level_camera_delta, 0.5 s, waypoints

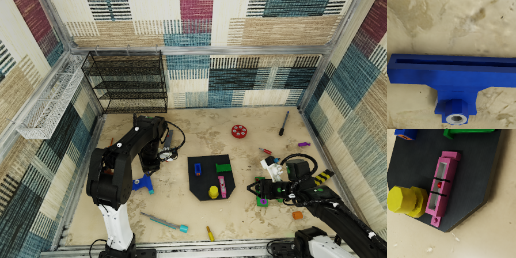R 222 760 361, -67 64 37, 74 61 30, 53. L -200 770 456, -25 96 -9, 37 1 -93, 58. Camera 872, -1 76 65, 100 1 0

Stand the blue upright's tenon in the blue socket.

R500500500500500500501 L496496488498498501499
